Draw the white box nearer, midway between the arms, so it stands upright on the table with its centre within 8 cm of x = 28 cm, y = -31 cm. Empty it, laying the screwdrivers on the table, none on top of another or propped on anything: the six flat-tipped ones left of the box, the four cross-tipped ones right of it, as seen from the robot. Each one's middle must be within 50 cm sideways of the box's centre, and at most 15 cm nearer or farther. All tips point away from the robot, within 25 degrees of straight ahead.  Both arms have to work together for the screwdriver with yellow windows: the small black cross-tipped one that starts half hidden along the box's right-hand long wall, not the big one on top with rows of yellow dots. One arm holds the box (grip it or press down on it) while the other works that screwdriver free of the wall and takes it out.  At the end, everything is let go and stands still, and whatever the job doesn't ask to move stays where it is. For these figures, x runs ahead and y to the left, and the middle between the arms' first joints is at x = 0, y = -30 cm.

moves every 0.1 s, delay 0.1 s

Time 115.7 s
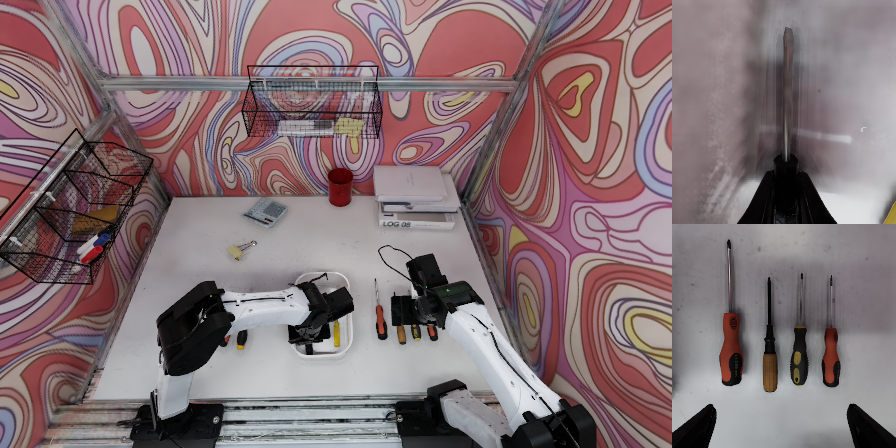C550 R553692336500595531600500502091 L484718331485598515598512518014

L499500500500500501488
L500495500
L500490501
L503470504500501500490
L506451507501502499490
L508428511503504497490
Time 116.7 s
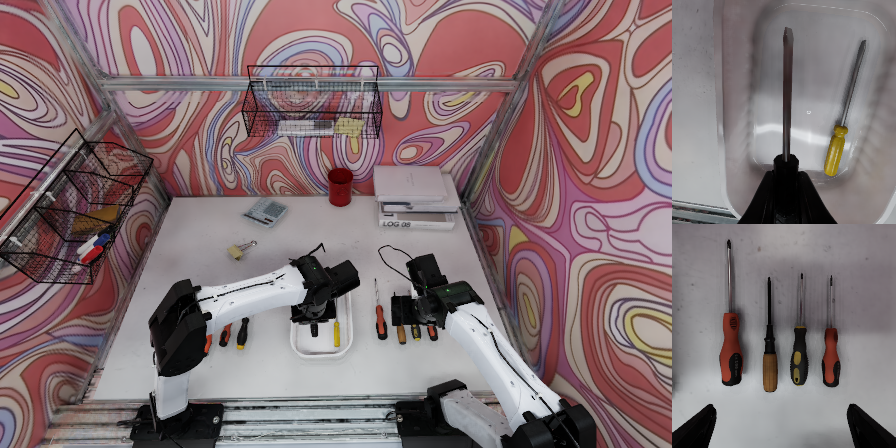C550 R553692336500595531600500502091 L487695337490598519599507514014

L421482506503509498490
L418499507504510497490
L429504512506512493490
L457516514508512491490
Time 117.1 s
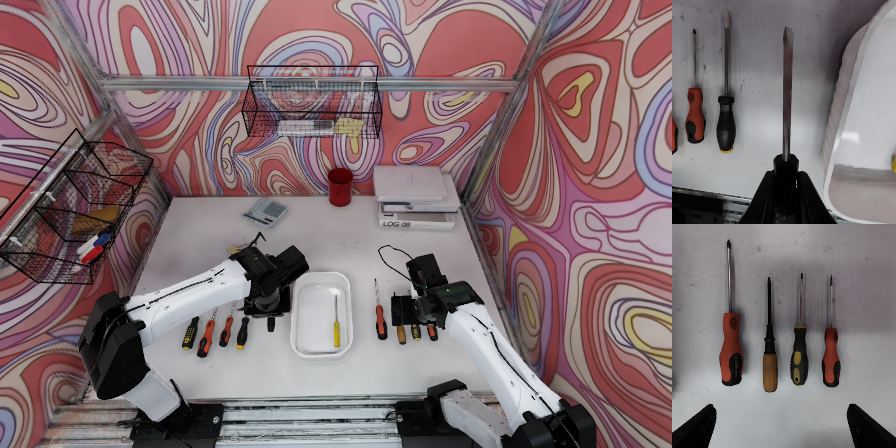C550 R553692336500595531600500502091 L456693337489598517599509511014

L478528515508512491490
L501539514508511493490
L513543514508508493490
L517534517509505493490
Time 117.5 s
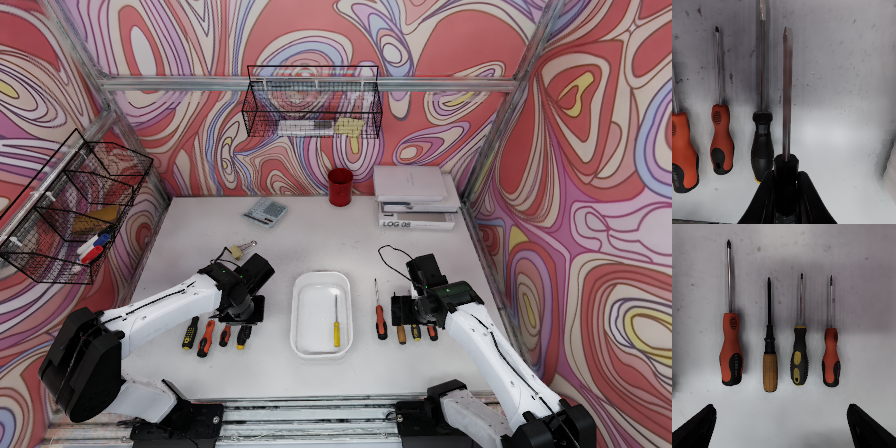C550 R553692336500595531600500501091 L447706336493598517600507503014

L516527517509503493490
L515517517509502493490
L514511515508501494490
L512506513507501495490
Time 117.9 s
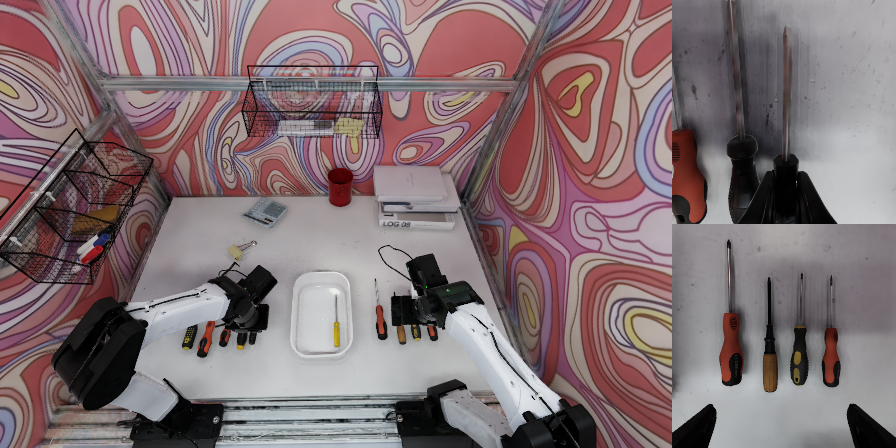C550 R553692336500595531600500501091 L448715337495598519600505501014

L511503511506501495490
L509499509505501496490
L508497508504501497490
L507496507504501497490
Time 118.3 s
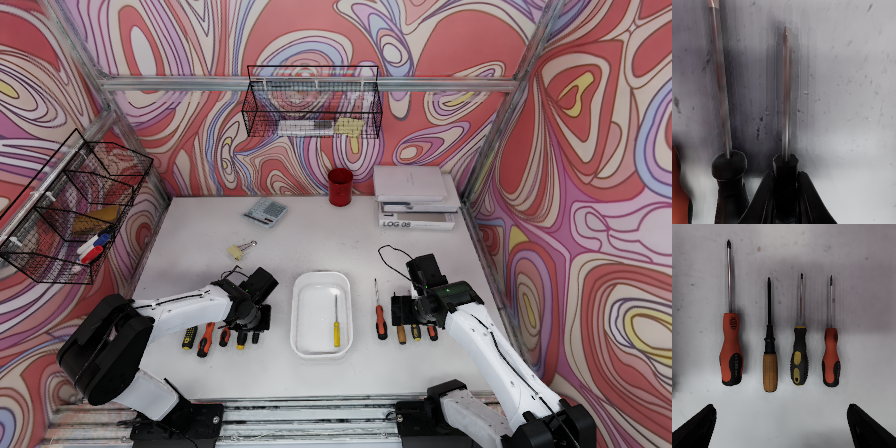C550 R553692336500595531600500501091 L449718339496598521600503501014

L507496506504501497490
L507496506504501497490
L506496505503500498490
L504496503
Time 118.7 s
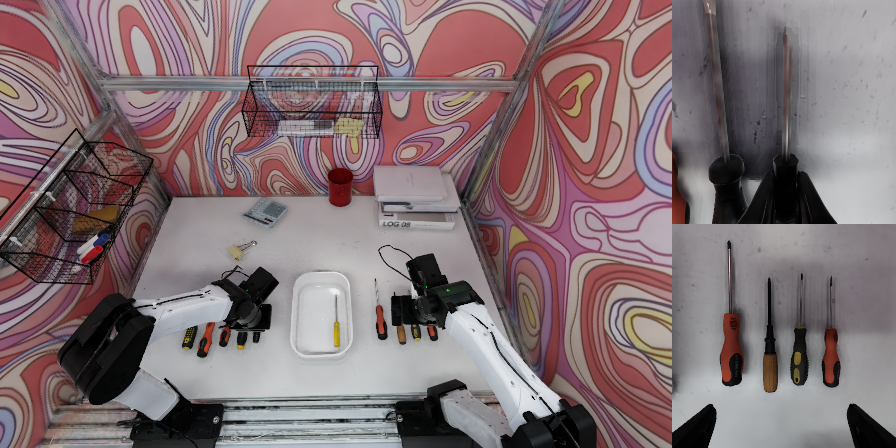C550 R553692336500595531600500501091 L450718340498597523600502501014

L502497502
L502497501
L501497501
L501497501
L501497501
L501497501
L500497501
L500498501
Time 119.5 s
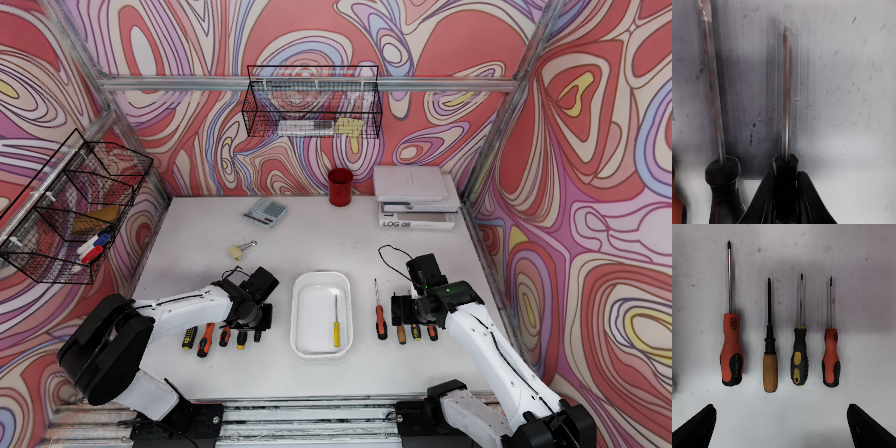C550 R553692336500595531600500501091 L450717340498597524600502501014

hold
hold
hold
L500500501500500500514
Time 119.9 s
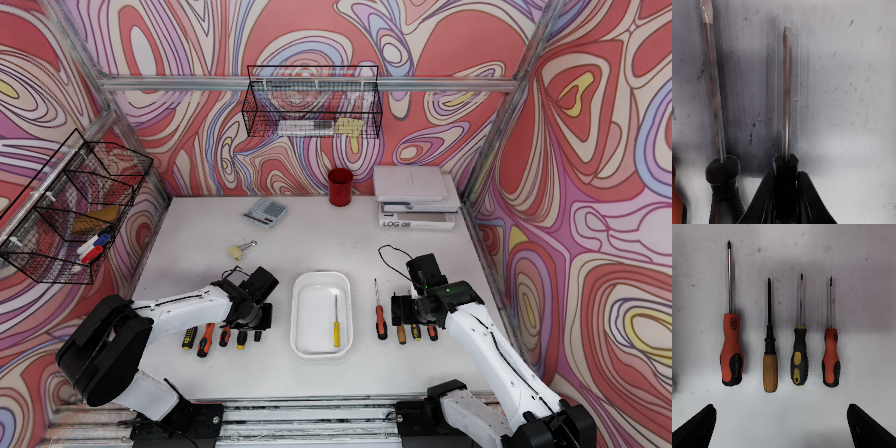C550 R553692336500595531600500501091 L450717340498597524600501501014

L500500501500500500509
L500500501500500500507
hold
hold
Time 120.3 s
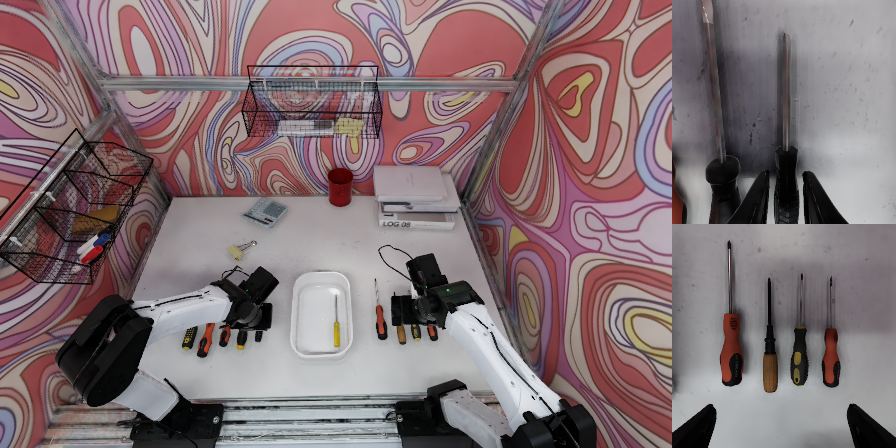C550 R553692336500595531600500501091 L450717340498597524600501501022

hold
hold
L500494501
L500489500
L505474499
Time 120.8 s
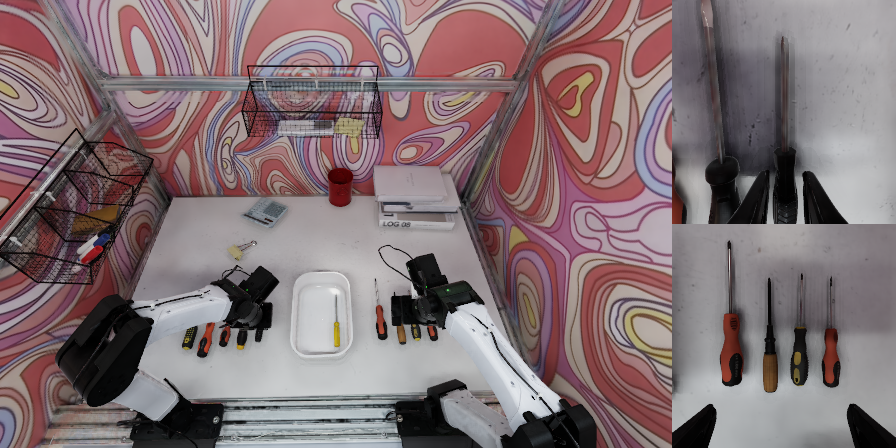C550 R553692336500595531600500501091 L451716341499597525600501501022

L508461496
L520450493
L529447488498499502500
L542458481497497503500
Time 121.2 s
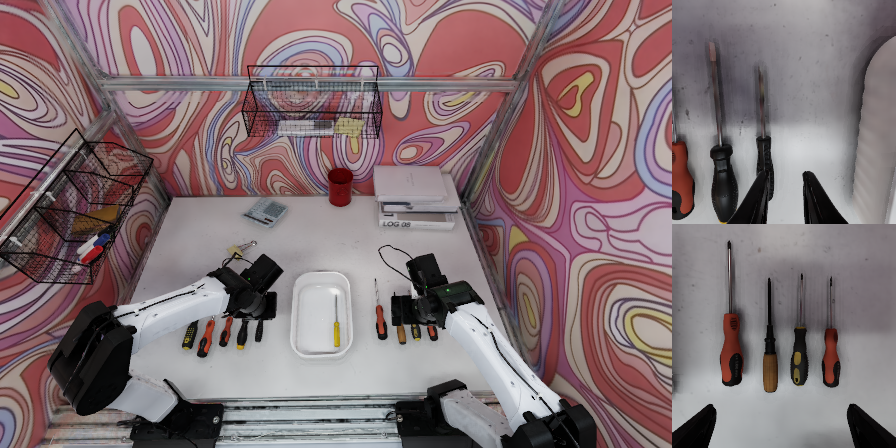C550 R553692336500595531600500501091 L460699343504596529600496499022

L549470478496495505500
L557491477494493507500
L561504478494492508500
L557509481496492508500
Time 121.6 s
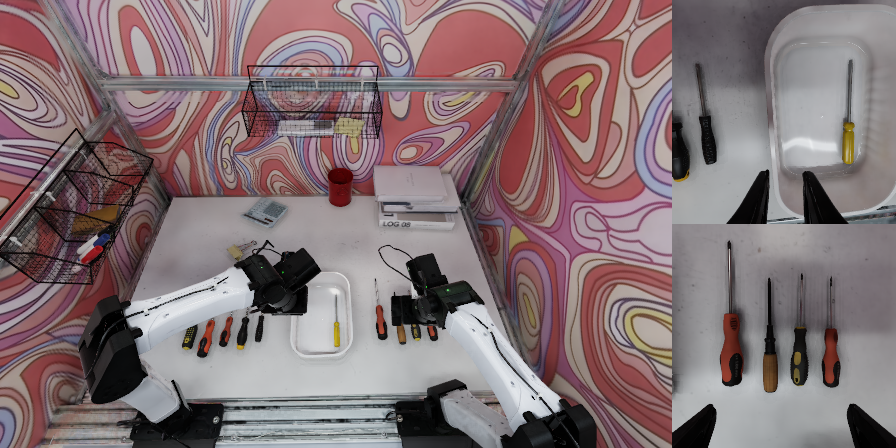C550 R553692336500595531600500501091 L484689338505596528600495498022

L551509484497492507500
L534508489498492506500
L520508493498493506500
L503509495498494507500
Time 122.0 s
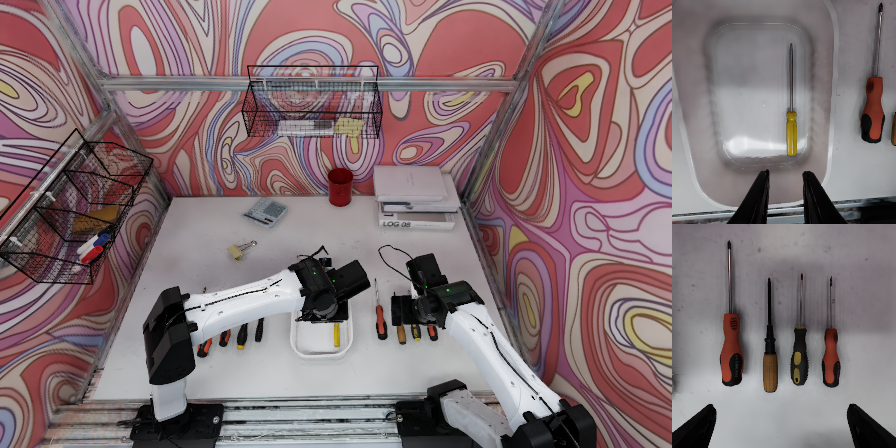C550 R553692336500595531600500501091 L502689334505596528600495502022

L495510497498496507500
L490511498499497507500
L490511499499498507500
L492511499499499507500
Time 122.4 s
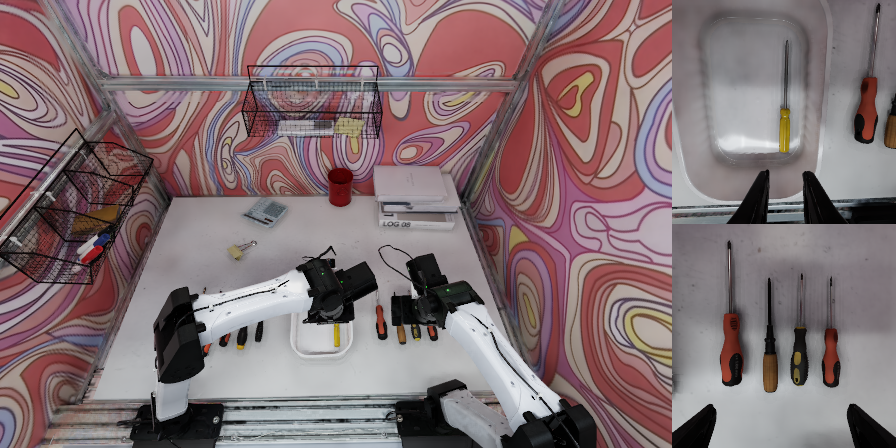C550 R553692336500595531600500501091 L503688334503596527600495505022

L492511500499499506500
L494510500499500505500
L496506500499500503500
L497503499
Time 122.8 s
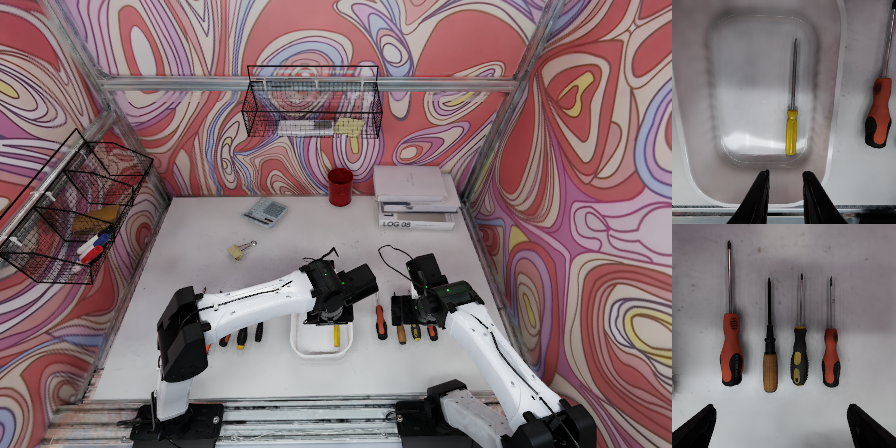C550 R553692336500595531600500501091 L501690334499596527600500506022

L498502499
L499502499
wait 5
L501507498497501499506
L502513496495501497506
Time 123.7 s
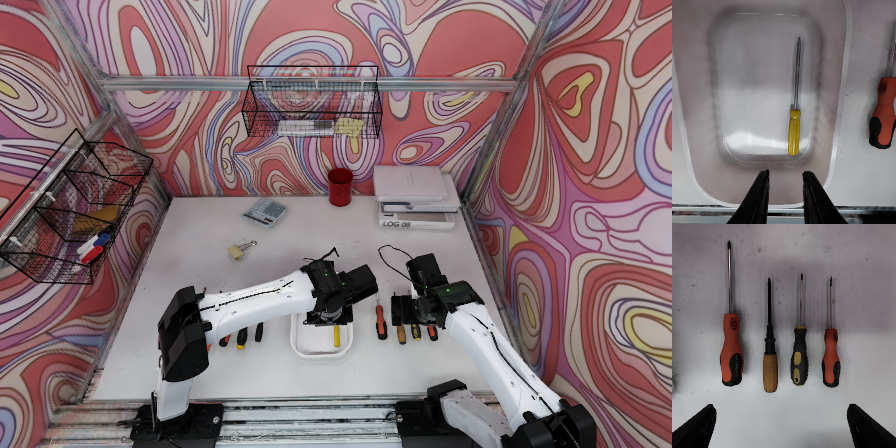C550 R553692336500595531600500501091 L500691333498597526600501506024

L505527492489502493500
L510537490485503489500
L514543493486503487500
L519544496488503486500
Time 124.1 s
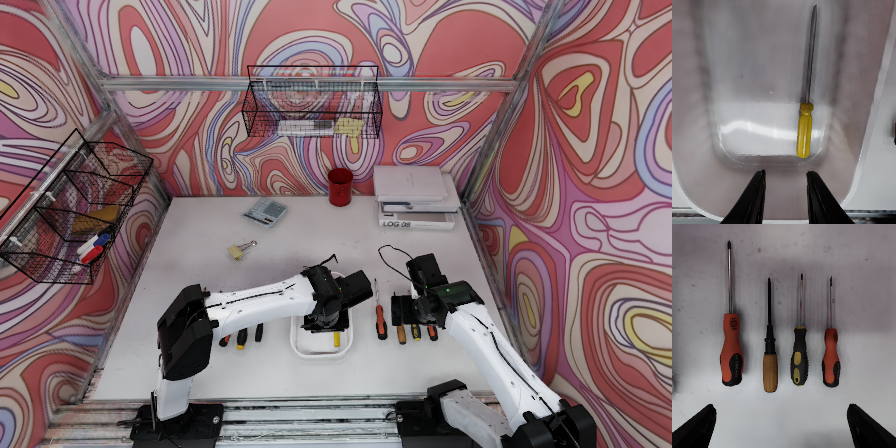C550 R553692336500595531600500501091 L498702331499599514600500506028

L522541499493503488500
L522536501496503490500
L520525503499502491500
L517516504500502492500
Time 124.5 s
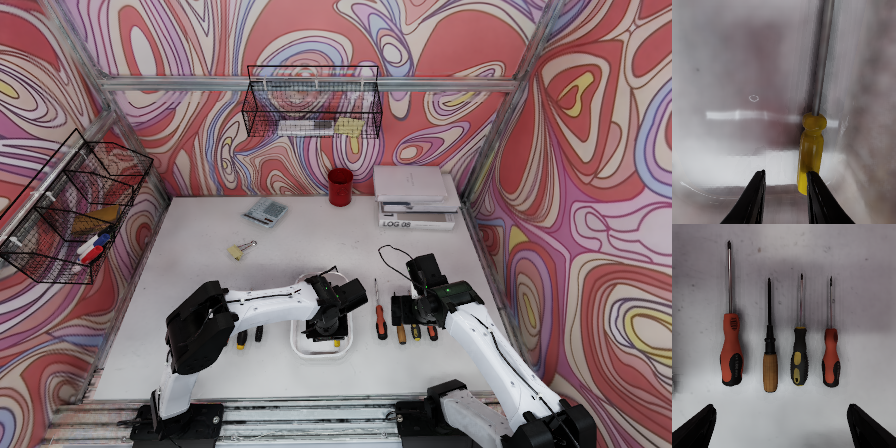C550 R553692336500595531600500501091 L500715330503600508600496505028

L514512503499502494500
L511514502499502495500
L508513501499501496500
L506513500498501497500
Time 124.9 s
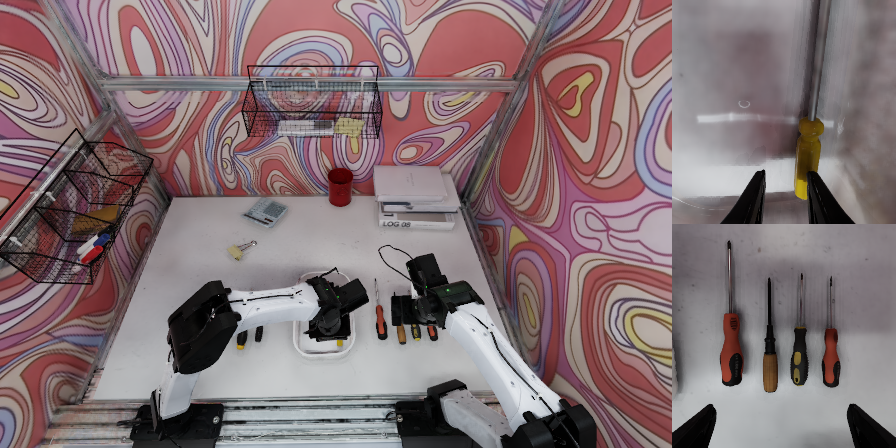C550 R553692336500595531600500501091 L503715331508599510600492504028

L504513499498501498500
L503513499
L503513499
L502513499
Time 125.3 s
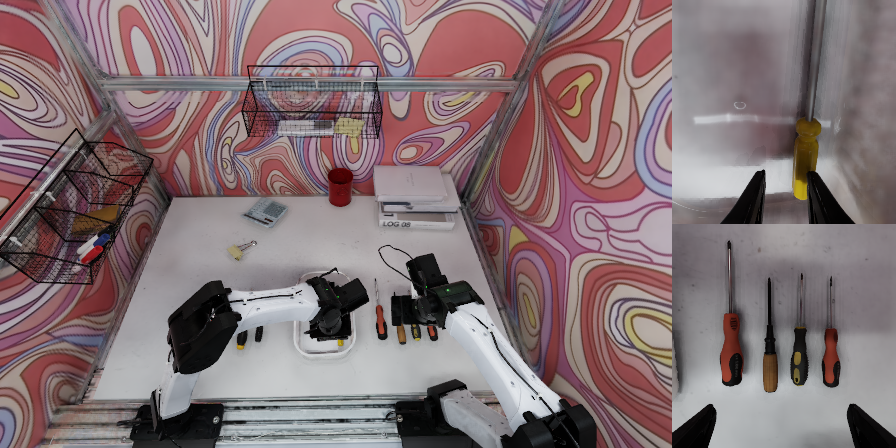C550 R553692336500595531600500501091 L503715331508599510600491504028

L502513499
L501513499
L501513499
L498513498
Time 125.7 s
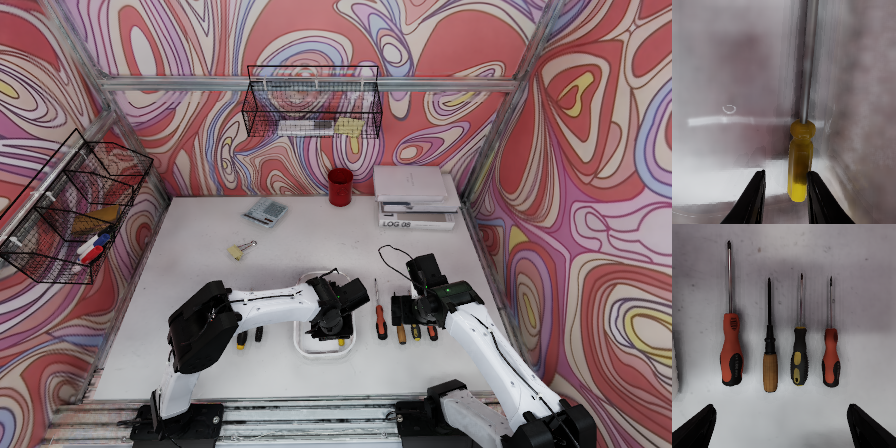C550 R553692336500595531600500501091 L506716331512599510599488504028

L495511497498501502500
L493510497497501503500
L498501500
L498501499
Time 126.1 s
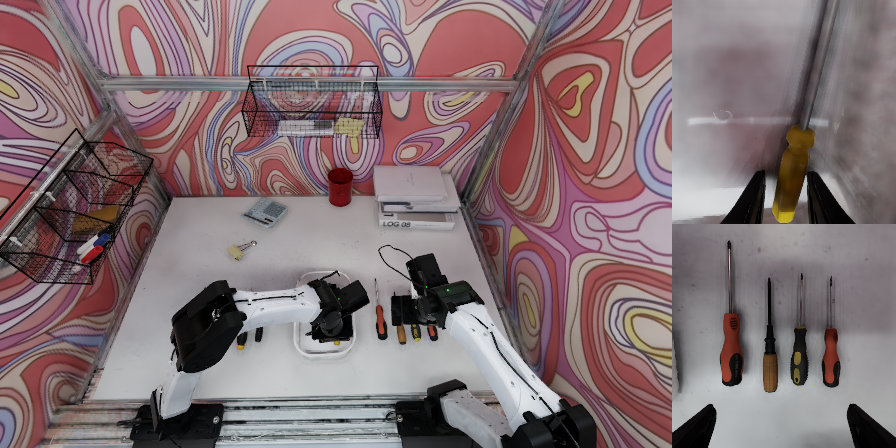C550 R553692336500595531600500501091 L505718331511599509599489504028

L498502499
L498502499
L498501499
L498501499499500501473
L498501499499500501473
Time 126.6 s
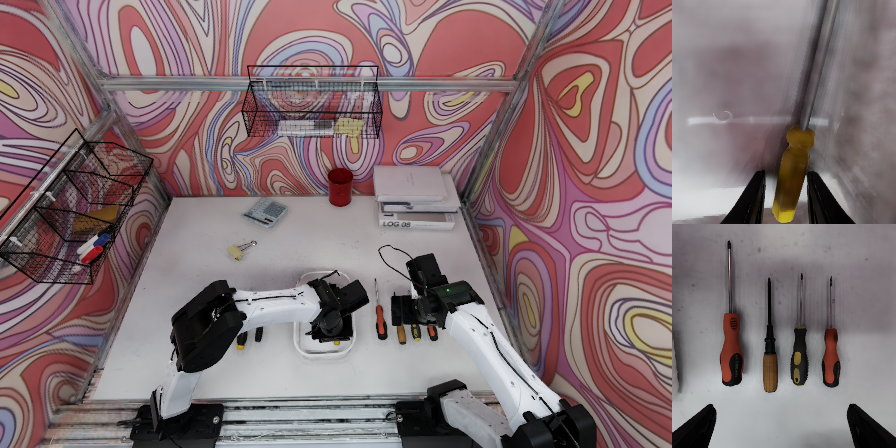C550 R553692336500595531600500501091 L504718331510599508599490504014

L500501500500500500487
L500501500500500500487
L500501500500500500487
L500496500
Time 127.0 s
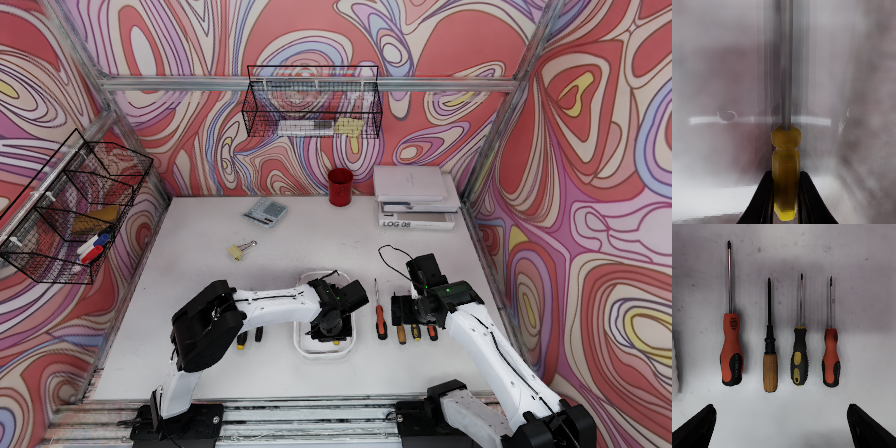C550 R553692336500595531600500501091 L504718331510599508599490504014

L499492501
L497475503
L495458505501501501490
L493433509502501501490
L496411513504501500490
L485408513506501499490
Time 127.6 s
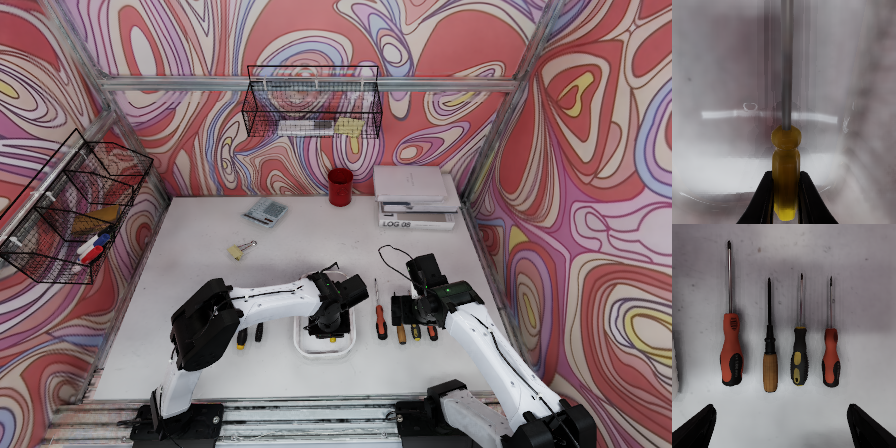C550 R553692336500595531600500501091 L503710332505600506600495503014

L469413509507501500490
L443438501506501503490
L429458498506502504490
L419477496506502504490
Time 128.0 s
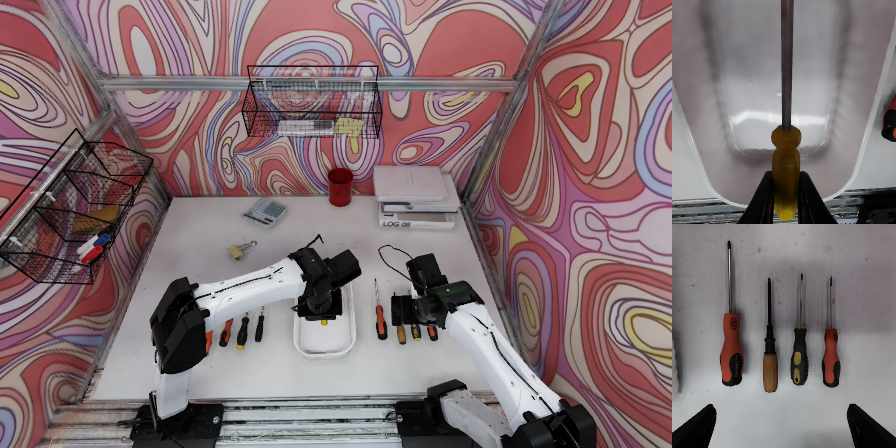C550 R553692336500595531600500501091 L493694335503600509600497503014

L418485497507503503490
L433493501509503500490
L447500505511504498490
L473516508511504496490
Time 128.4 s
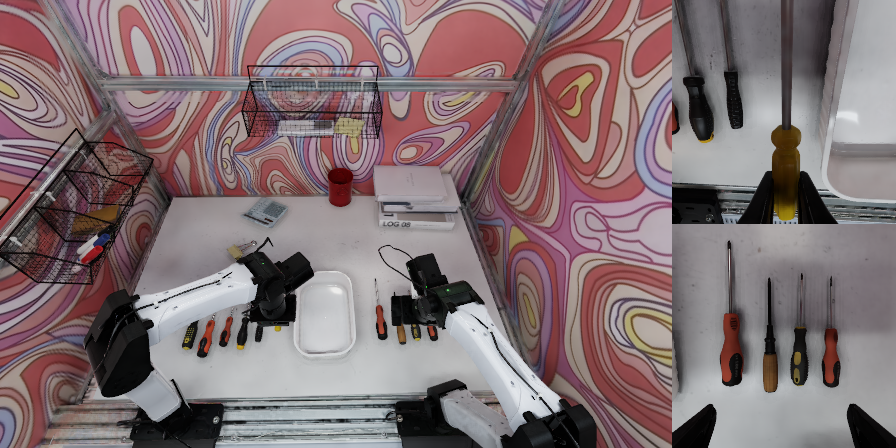C550 R553692336500595531600500501091 L463696330493599508600506503014

L491529510510504495490
L507532513510503493490
L513531516511502492490
L516523519511501492490
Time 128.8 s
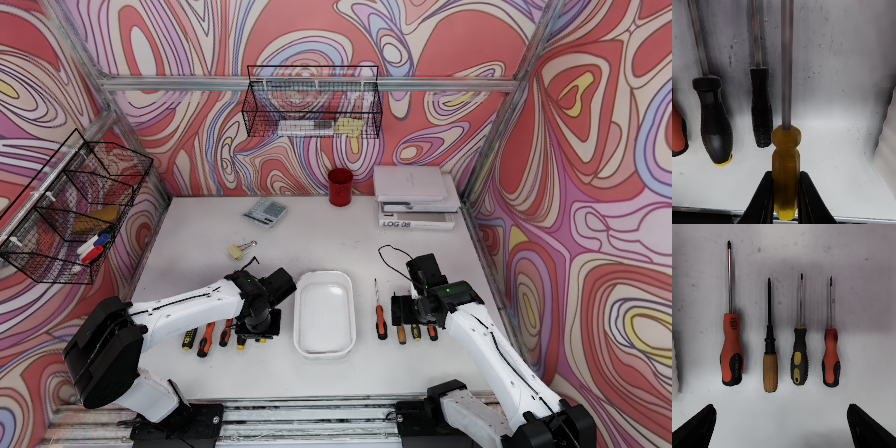C550 R553692336500595531600500501091 L457710328492599508600508500014

L515517519510500493490
L515508519509500493490
L514504517509500494490
L511500514508500495490
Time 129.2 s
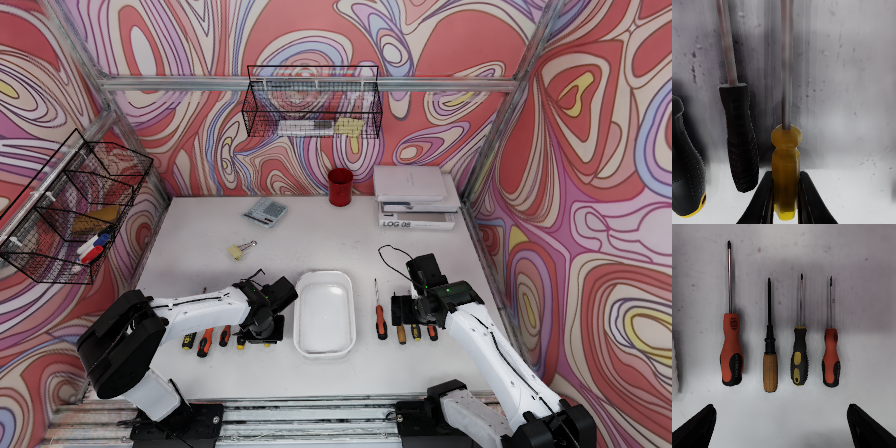C550 R553692336500595531600500501091 L458718329494599511600506500014

L509497513507500495490
L509493512507500496490
L508492511506500496490
L508492511506500496490
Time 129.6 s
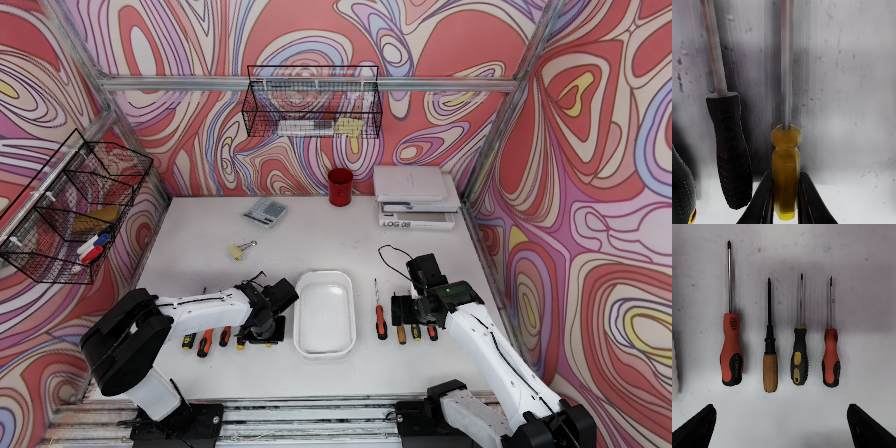C550 R553692336500595531600500501091 L458719330495599511600505500014

L508492511506500496490
L508492511506500496490
L508492511506500496490
L508492511506499496490
L508492511506499496490
L508492511506499496514
L508492511506499496509
L508492511506499496507
L511493510506500494500
L510493509505500495500
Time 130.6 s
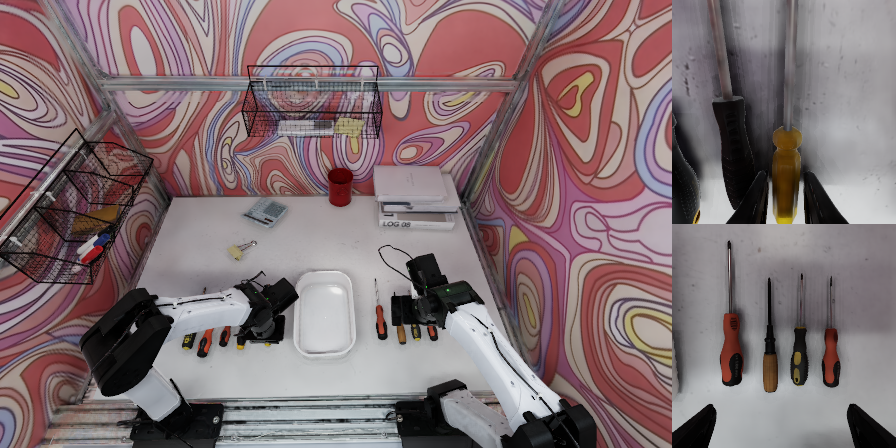C550 R553692336500595531600500501091 L458719331495599514600505500023

L508493506504500496500
L506493504503500497500
L504487503502500498500
L502481502
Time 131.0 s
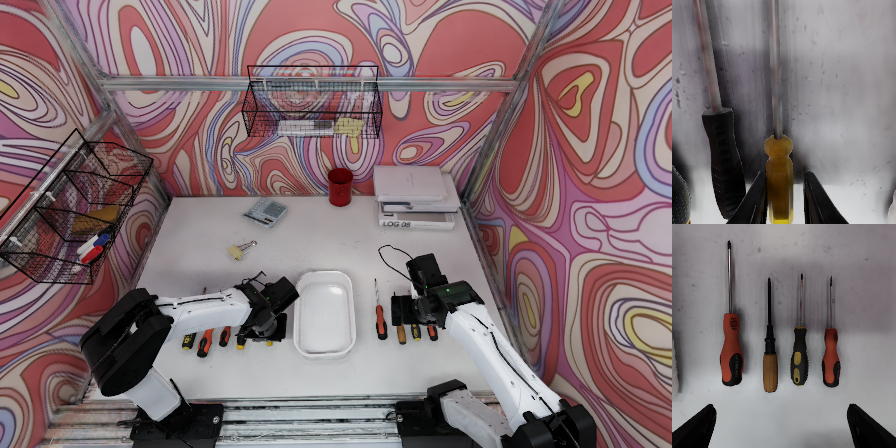C550 R553692336500595531600500501091 L460719332497599516600503500023

L495467502502500499500
L488456502503500499500
L469450502505500500500
L451450502506500502500
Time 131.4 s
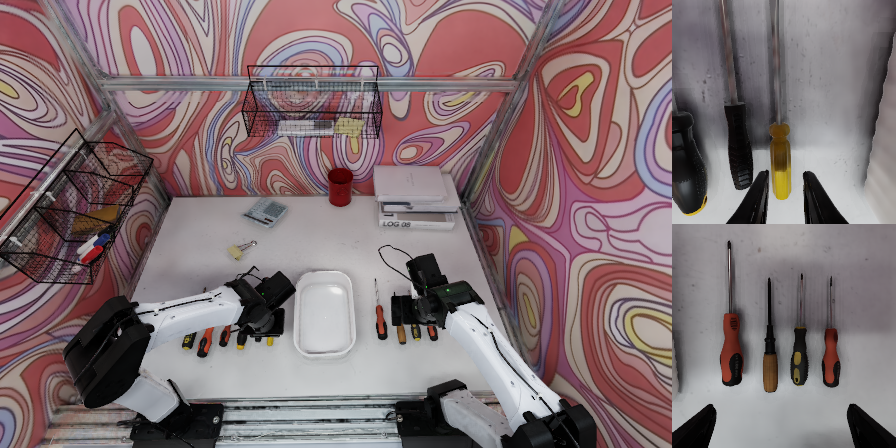C550 R553692336500595531600500501091 L459710333500598519600499501023

L438455501507501504500
L432462498507502506500
L444475493504504507500
L458484492501505507500
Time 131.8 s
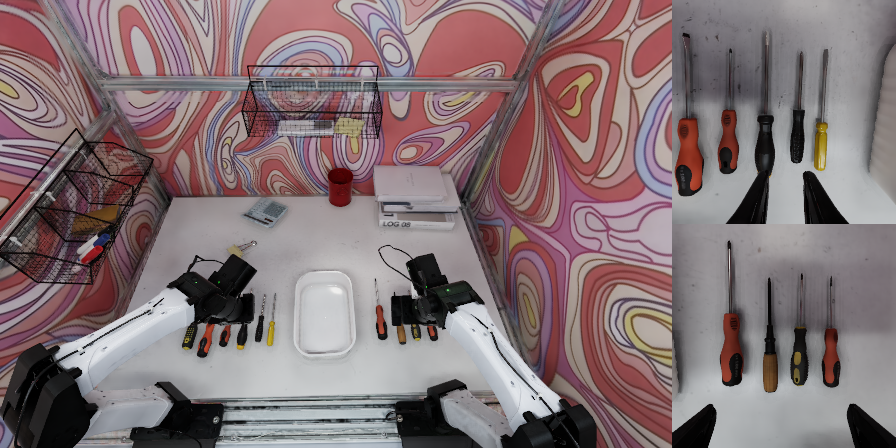C550 R553692336500595531600500501091 L439693336501595532600497506023

L477495492498506506540
L488500494497505505540
L494502495498504503540
L496501496498503502530
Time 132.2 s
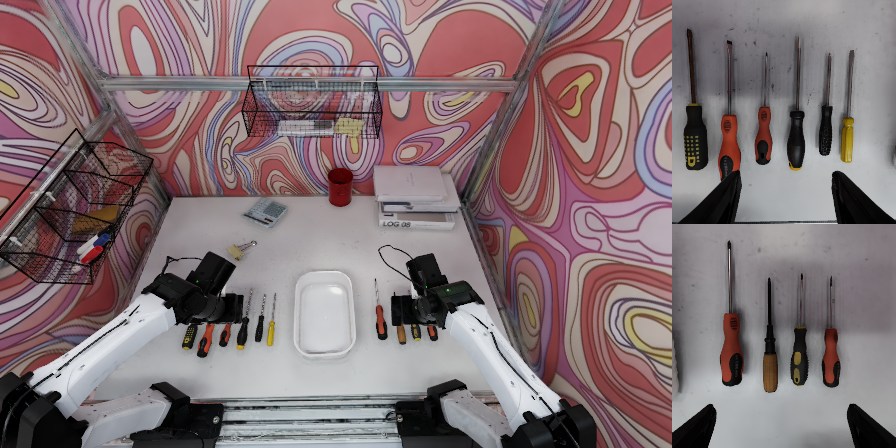C550 R553692336500595531600500501091 L435691335499595532600500503066

L497501496499502502521
L497500497499501501507
L498500497
L498500498
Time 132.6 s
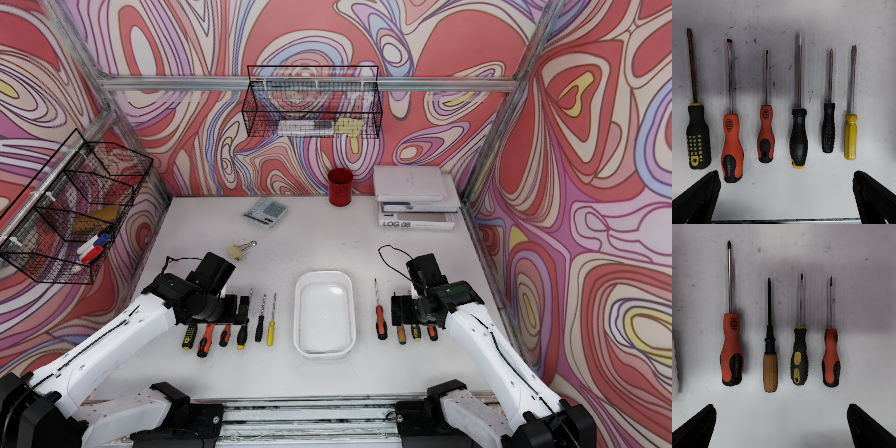C550 R553692336500595531600500501091 L434691335499595531600501501092

hold
hold
hold
hold
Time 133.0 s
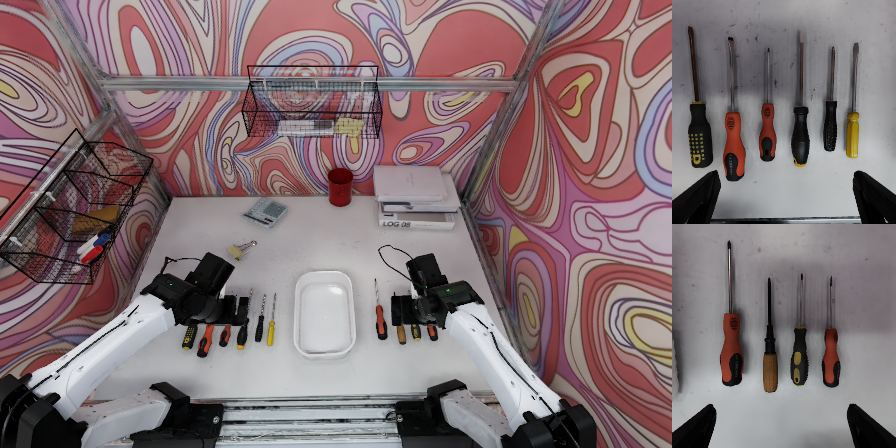C550 R553692336500595531600500501091 L434691334498595530600502500092

hold
hold
hold
hold
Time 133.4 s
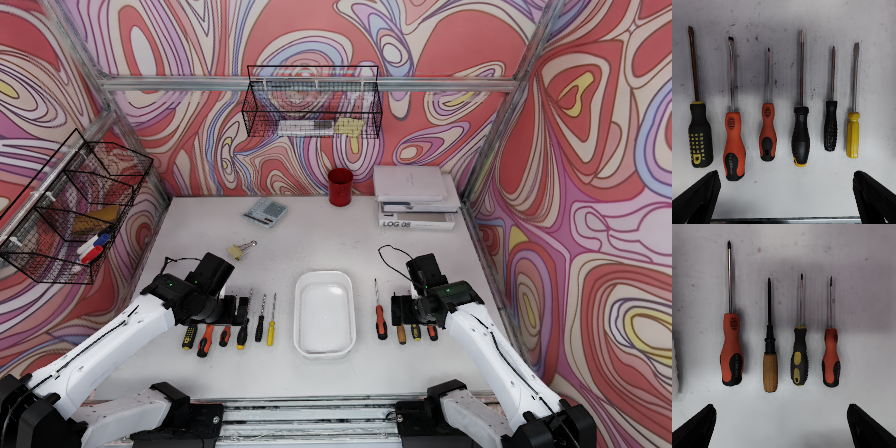C550 R553692336500595531600500501091 L434692334498595530600502500092

hold
hold
hold
hold
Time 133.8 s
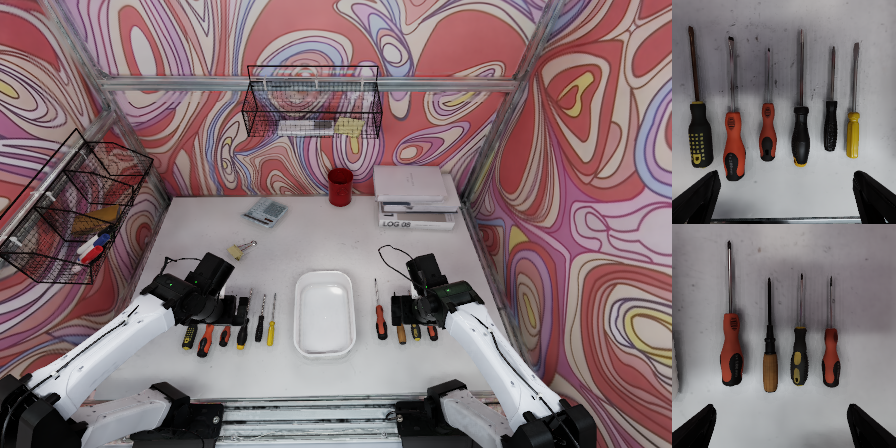C550 R553692336500595531600500501091 L434692334498595530600502500092

hold
hold
hold
hold
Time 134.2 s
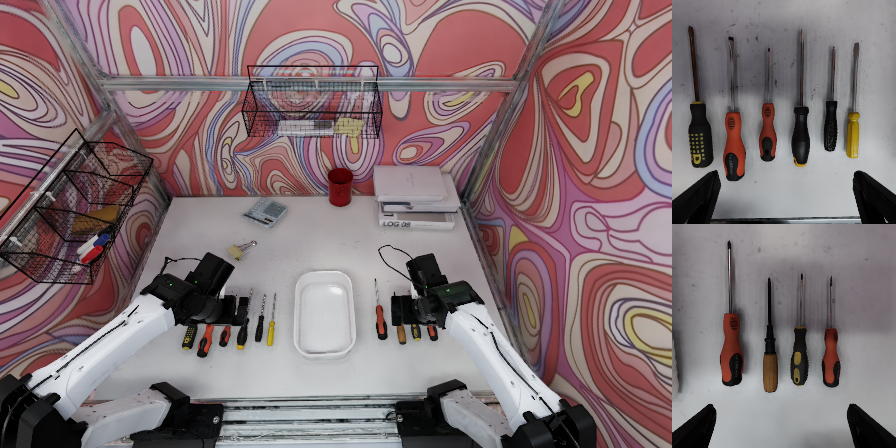C550 R553692336500595531600500501091 L434692334498595530600502500092

done
